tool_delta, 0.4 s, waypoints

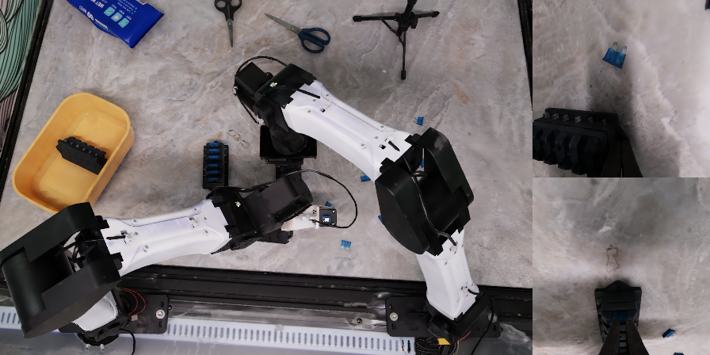R 24 795 294, 6 100 -4, 100 -6 -1, 4. L 17 825 200, 34 89 31, -3 34 -94, 0. Camera 845, -3 95 31, 100 3 0

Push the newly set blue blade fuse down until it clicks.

R477542470499498499529 L507493484503505499501
